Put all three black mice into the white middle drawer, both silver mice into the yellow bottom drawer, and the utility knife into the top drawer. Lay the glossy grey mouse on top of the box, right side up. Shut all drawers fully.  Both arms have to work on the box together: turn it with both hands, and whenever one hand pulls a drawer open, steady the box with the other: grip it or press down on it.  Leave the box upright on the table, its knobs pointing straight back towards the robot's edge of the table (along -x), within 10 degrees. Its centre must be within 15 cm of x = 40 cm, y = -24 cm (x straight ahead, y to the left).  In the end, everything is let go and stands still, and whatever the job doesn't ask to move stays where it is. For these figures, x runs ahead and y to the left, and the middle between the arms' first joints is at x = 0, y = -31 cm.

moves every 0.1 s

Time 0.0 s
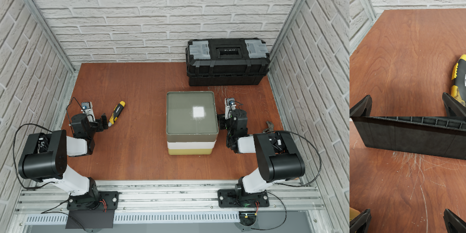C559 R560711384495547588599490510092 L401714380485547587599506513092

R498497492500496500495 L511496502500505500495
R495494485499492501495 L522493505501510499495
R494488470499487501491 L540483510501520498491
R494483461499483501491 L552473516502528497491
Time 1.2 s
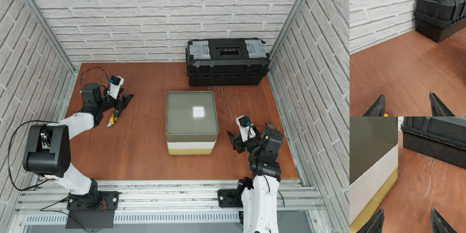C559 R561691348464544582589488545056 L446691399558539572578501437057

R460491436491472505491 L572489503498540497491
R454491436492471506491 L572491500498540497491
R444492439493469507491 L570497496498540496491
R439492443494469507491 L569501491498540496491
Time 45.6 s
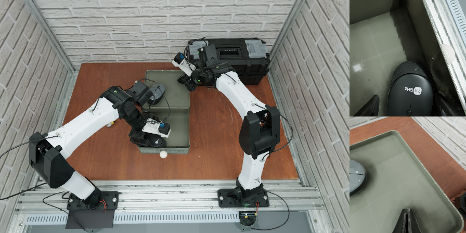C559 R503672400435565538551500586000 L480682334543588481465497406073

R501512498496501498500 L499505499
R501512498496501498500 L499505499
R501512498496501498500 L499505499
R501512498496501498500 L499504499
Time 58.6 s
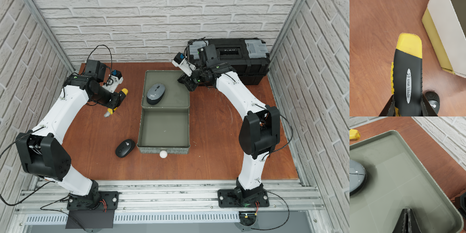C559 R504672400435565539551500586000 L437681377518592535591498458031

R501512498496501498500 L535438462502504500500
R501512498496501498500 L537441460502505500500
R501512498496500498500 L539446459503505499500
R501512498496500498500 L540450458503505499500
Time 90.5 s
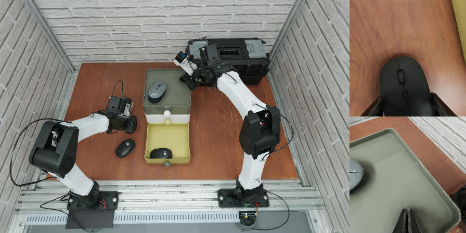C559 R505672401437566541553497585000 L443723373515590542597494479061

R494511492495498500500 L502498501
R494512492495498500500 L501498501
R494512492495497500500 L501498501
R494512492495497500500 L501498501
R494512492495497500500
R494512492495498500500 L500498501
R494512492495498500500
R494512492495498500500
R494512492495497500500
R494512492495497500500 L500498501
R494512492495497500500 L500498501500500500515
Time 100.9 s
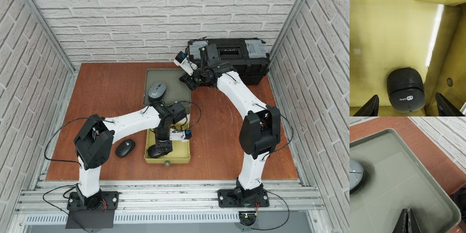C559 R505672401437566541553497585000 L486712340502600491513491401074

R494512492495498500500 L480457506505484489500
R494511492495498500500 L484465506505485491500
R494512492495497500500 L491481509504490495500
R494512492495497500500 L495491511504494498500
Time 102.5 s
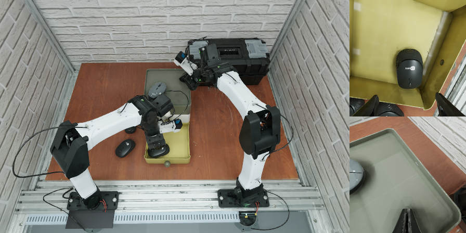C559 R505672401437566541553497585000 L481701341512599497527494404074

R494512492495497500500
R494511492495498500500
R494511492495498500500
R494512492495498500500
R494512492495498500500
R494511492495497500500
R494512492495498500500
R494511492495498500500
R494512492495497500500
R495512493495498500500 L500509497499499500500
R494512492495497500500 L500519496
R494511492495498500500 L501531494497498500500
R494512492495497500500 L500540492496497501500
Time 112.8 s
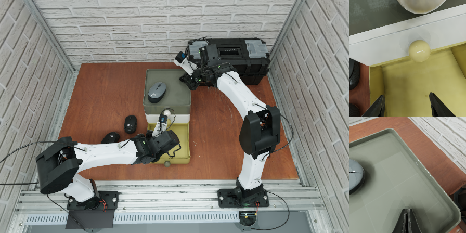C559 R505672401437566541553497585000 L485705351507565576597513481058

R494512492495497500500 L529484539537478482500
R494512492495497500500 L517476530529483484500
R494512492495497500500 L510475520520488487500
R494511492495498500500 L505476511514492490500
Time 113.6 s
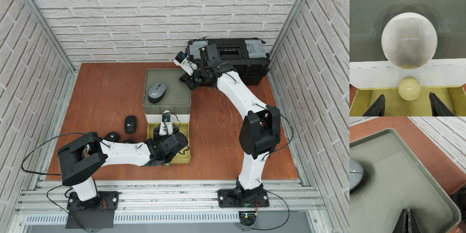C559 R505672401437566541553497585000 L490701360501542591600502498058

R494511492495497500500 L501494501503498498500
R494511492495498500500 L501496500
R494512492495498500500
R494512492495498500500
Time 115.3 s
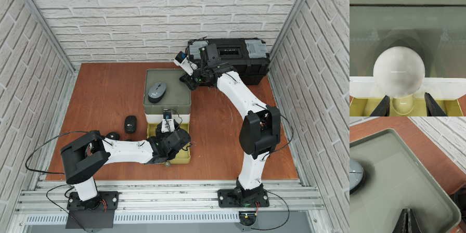C559 R505672401437566541553497585000 L492699363499538592600499501045

R494512492495497500500 L498507500498501502490
R494512492495497500500 L499505500499501501490
R494511492495498500500 L499504499499501501490
R494512492495498500500 L500503499499501501490
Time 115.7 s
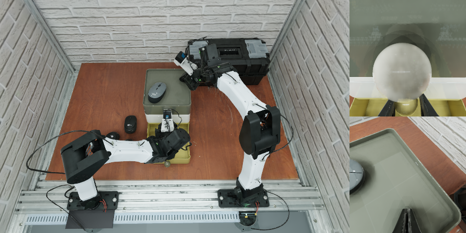C559 R505672401437566541553497585000 L491700364498539592600501502031

R494512492495498500500 L501502499499501500490
R494512492495497500500 L503502498499501499490
R494512492495497500500 L503502498499501499495
R494512492495497500500 L503502498499501499495
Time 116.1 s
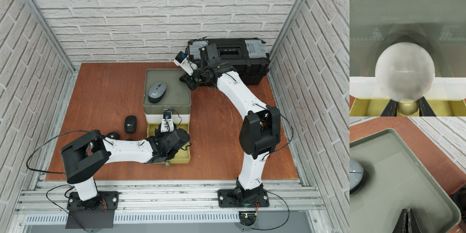C559 R505672401437566541553497585000 L491700364498539592600502502029

R494512492495498500500 L502502489497501499495
R494512492495498500500 L502502480495501499505
R494512492495498500500 L501502466491500499500
R494512492495497500500 L501502454487500499500
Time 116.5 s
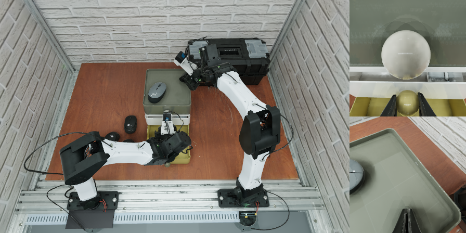C559 R506673401437566541553497585000 L491700359497541591600502502029

R494512492495497500500 L501503448485501499500
R494511492495497500500 L500503445484501499500
R494511492495498500500 L500503452485501499500
R494512492495498500500 L501503451484501498500
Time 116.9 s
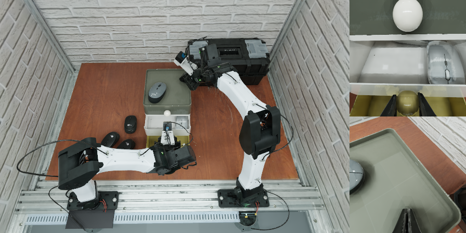C559 R506672401437566541553497585000 L491700347496548588600503503029

R494512492495498500500 L501503450482501498500
R494512492495497500500 L501503453483502497500
R494512492495497500500 L501503455483501497500
R494511492495497500500 L502503460484501497500
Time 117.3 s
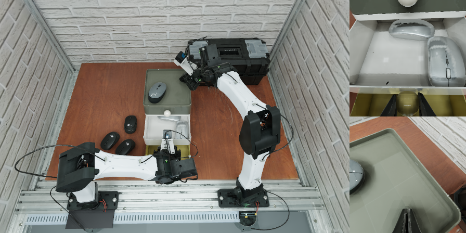C559 R506672401437566541553497585000 L491700335496557582600504502029

R494512492495498500500 L502502463485501497500
R494512492495498500500 L502502468487501497500
R494512492495497500500 L502502472488500497500
R494511492495497500500 L503502478490500496500
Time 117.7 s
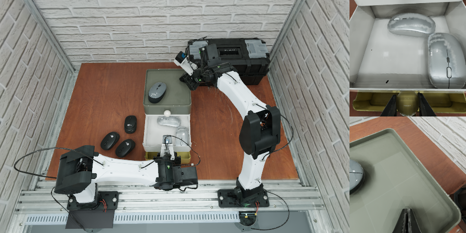C559 R506672401437566541553497585000 L491700328496562578600504501029

R494512492495497500500 L503502481490500496500
R494512492495498500500 L503502482491500496500
R494512492495498500500 L504502481491500496500
R494512492495498500500 L504502480491500496500
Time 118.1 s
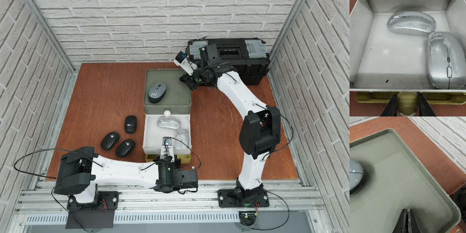C559 R506672401437566541553497585000 L491700325496564577600504501029

R494511492495497500500 L504502480490500496500
R494512492495497500500 L504502483491500496500
R494511492495497500500 L505502486492500496500
R494512492495498500500 L505502488493500496500
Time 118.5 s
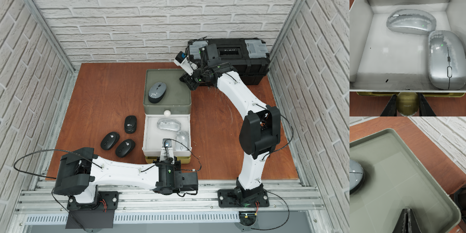C559 R506672401437566541553497585000 L491700323496566575600504501029

R494512492495498500500 L505502489493500496500
R494512492495498500500 L505502489493500496500
R494512492495497500500 L505502489493500496500
R494512492495497500500 L504502490494500496500
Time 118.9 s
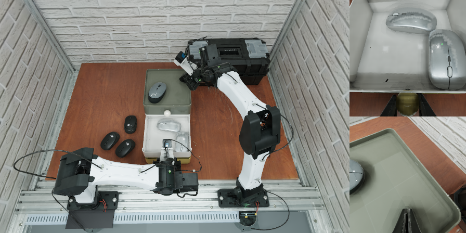C559 R506672401437566541553497585000 L491700322496568574600504501029

R494512492495497500500 L503502493495500497500
R494511492495498500500 L503502495496499497500
R494512492495498500500 L503502497497499497500
R494512492495498500500 L503502497498499497500
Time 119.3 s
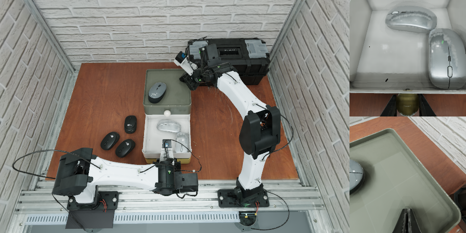C559 R506672401437566541553498585000 L491700321497569573600504501029

R494512492495497500500 L503502497498499497500
R494512492495497500500 L503502497498499497500
R494512492495497500500 L503502497498499497500
R494512492495498500500 L503502497498499497500
R494512492495498500500 L503502497498499497500
R494512492495498500500 L503502497498499497500
R494512492495497500500 L503502497498499497500
R494512492495497500500 L503502497498499497500
R494512492495498500500 L503502497498499497522
R494511492495498500500 L503502497498499497522
R494511492495498500500 L501497502502500499514
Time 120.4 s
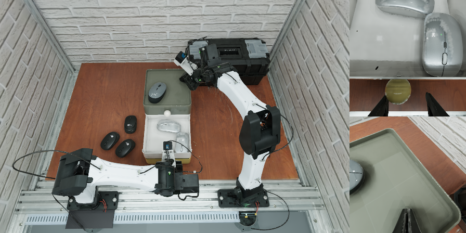C559 R506672401437566541553498585000 L494703317502576565600497501049

R494512493495497500500 L494491511508500504500
R494512493495498500500 L491489514510500505500
R494512492495497500500 L491489514510500505500
R494511492495497500500 L492479510510501505500
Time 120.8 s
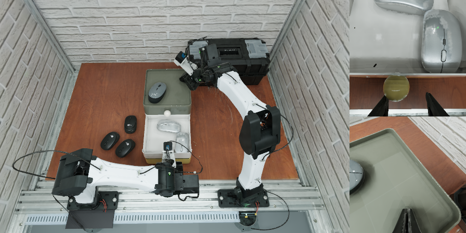C559 R506672401437566541553498585000 L494703317502576565600497501049

R494511492495497500500 L493470506509503505500
R494511492495498500500 L495455504508508505512
R494512492495498500500 L497443504507512504512
R494512492495498500500 L495436511507522506507
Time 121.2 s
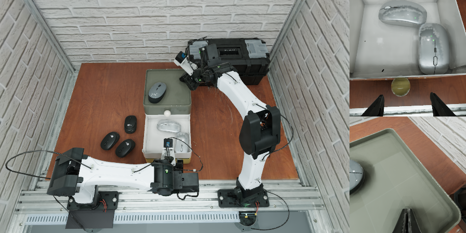C559 R506672401437566541553498585000 L494693317504575566600499494061

R494512492495497500500 L493436519507529508500
R494512493495497500500 L491444528506534511500
R494512492495497500500 L494452535505537513500
R494511492495498500500 L499464538504539513500
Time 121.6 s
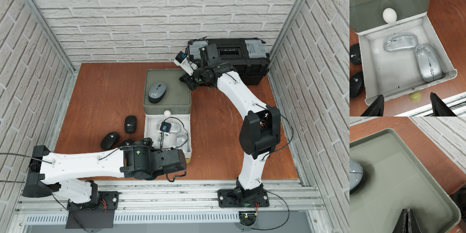C559 R506672401437566541553498585000 L488676325517575564594508467061

R494512492495498500500 L504472539504542512500
R494512492495498500500 L507481540503544510500
R494512492495497500500 L509487540503545509500
R494512493495497500500 L511496539504546508500
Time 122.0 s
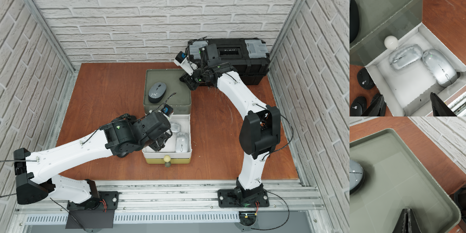C559 R506672401437566541553498585000 L485673340528579554576516437061

R494512493495498500500 L513502537504547506500
R494511492495498500500 L515508534504547505500
R494512492495498500500 L517514531504547506500
R494511493495497500500 L518517524504544505500
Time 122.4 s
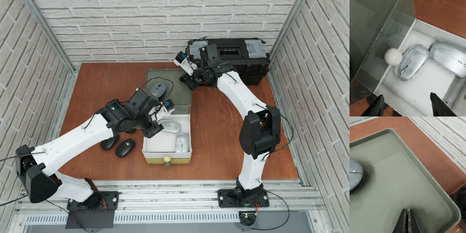C559 R506672401437566541553498585000 L483679351537585538546519413061

R494512492495497500500 L519513520504541502500
R494512492495497500500 L518502513506529498500
R494512492495498500500 L516495509506519496500
R494511492495498500500 L514490505506511496500
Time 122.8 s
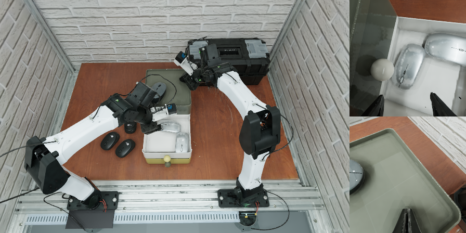C559 R506672401437566541553498585000 L484683354543586526521519404061

R494512492495498500500 L512490507506507495500
R494512492495497500500 L511490508505504496500
R494512493495497500500 L510492508505503496500
R494512492495497500500 L508493508504501496500
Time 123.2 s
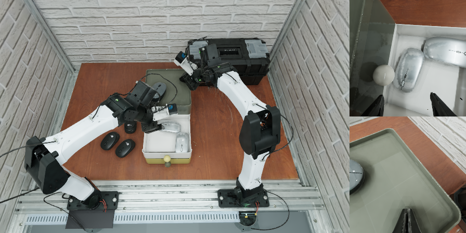C559 R506672401437566541553498585000 L486681354546585527517522404061

R494512492495498500500 L506496506503501497500
R494511492495498500500 L503498503
R494512492495498500500 L501500502
R494512493495497500500
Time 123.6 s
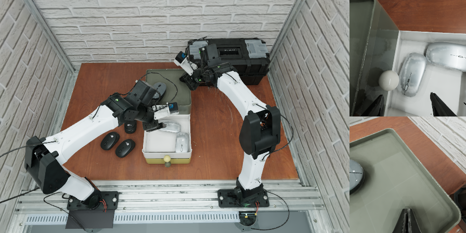C559 R506672401437566541553498585000 L487680355548583529517523404061

R494511492495497500500
R494512492495497500500
R494512492495498500500
R494511492495498500500
R494511492495498500500 L500509500
R494512492495497500500 L501517501500501498500
R494511492495497500500 L501527501500502497500
R494512492495497500500 L500534500500502497500
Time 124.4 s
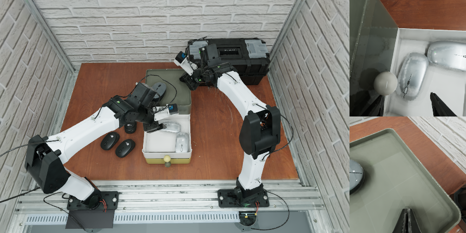C559 R506672401437566541553498585000 L487685356549582528517523404061

R494511492495498500500 L502531500501503496500
R494512492495498500500 L505526502502503495500
R494512492495498500500 L507521504503503495500
R494512492495497500500 L508520504502502496500
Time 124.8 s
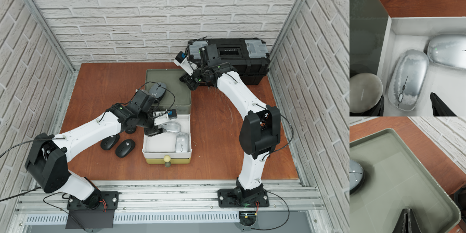C559 R506672401437566541553498585000 L488693357553580528516523404061

R494512492495497500500 L508519504502501498500
R494512492495497500500 L507519503
R494512492495498500500 L506517501
R494512492495498500500 L505517499
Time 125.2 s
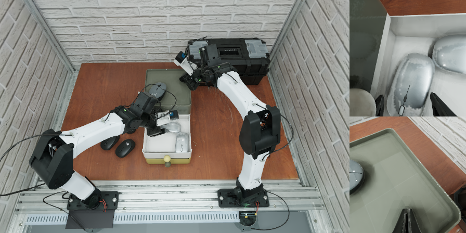C559 R506672401437566541553498585000 L490697358554579529516524404061

R494512492495498500500 L503516499
R494512492495497500500 L503516499
R494512492495497500500 L502512499
R494512492495497500500 L501510498
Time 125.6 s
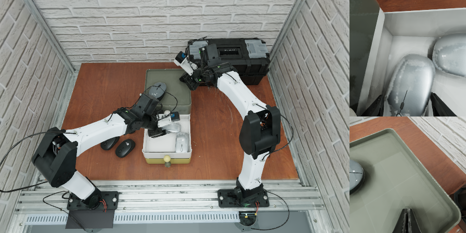C559 R506672401437566541553498585000 L491700358554579528515524404061

R494511492495498500500 L500507498
R494511492495498500500 L500507498
R494512492495498500500 L500507498
R494512492495497500500 L500507498
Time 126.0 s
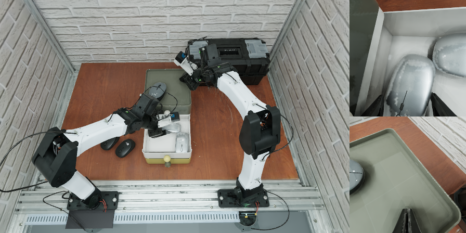C559 R506672401437566541553498585000 L491701359555579528515524404061

R494512492495497500500 L499506499
R494512492495497500500 L498504499
R494512492495498500500 L498503499
R494511492495498500500 L498502499
